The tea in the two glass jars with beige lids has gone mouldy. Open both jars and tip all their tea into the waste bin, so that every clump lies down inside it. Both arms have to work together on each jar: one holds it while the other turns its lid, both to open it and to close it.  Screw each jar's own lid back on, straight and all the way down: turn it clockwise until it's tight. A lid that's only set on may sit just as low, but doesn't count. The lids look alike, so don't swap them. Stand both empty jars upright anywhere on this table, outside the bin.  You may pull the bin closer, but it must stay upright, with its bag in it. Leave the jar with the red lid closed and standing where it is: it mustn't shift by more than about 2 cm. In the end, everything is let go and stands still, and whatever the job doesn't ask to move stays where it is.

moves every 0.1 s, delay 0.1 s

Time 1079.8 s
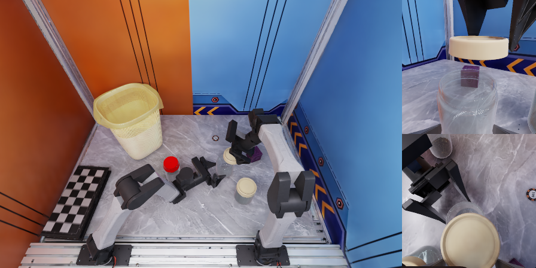C550 R540680370452587513524499597069 L524706371587498550550500413070

R482504500500494500490 L498509497
R482505500500494500490 L497508497
R485505501500495500490 L497508498
R489508503500496500490 L498509498
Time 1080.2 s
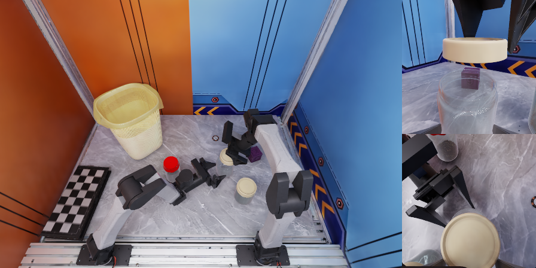C550 R536680369451587511520499598069 L524706370586495550551501414070

R491510503 L499508499
R491513503 L499508499
R492514503 L499508499
R493512503 L499508499
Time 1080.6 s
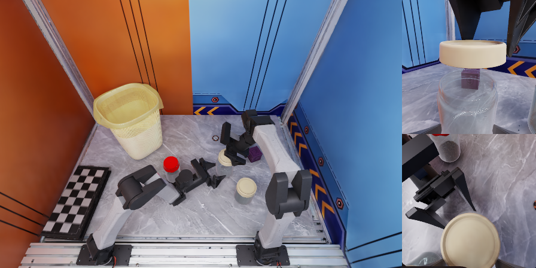C550 R535682369451587510519499598069 L524706370586495550551501414070

R495509504 L499508499
R495508504 L499508499
R495507503 L499508499
R495506503 L499508499
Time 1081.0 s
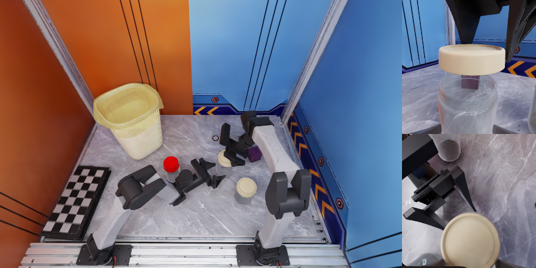C550 R535683369451586511519499598069 L524706370586495550551501414070

R495506503 L499507499
R495506502 L499507499
R496506502 L499507499
R497506501 L499507499
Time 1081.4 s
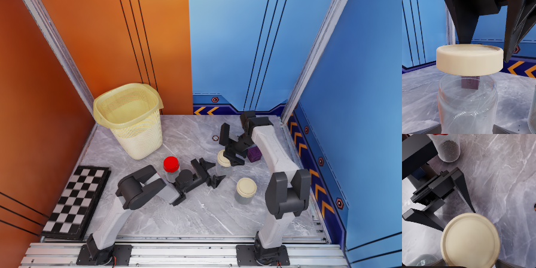C550 R534683370451586511518498598068 L524706370586495550551501414070

R499505501 L499507499
R500505501 L499507499
R500504500 L499507499
R500504500 L499507499
